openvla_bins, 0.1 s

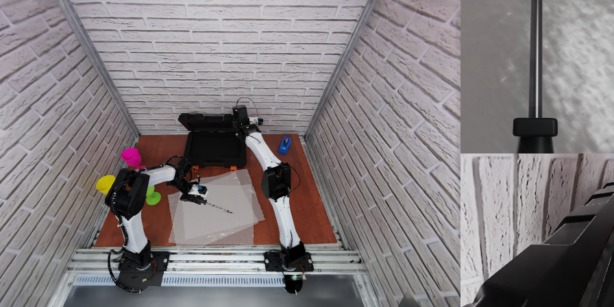R 49 -193 980, -3 -43 90, 1 90 43, 58. L -156 240 917, 58 68 45, -34 71 -62, 26. Camera 891, 1 -63 -78

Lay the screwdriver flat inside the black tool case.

128 128 128 129 128 128 132 128 118 120 128 124 127 32
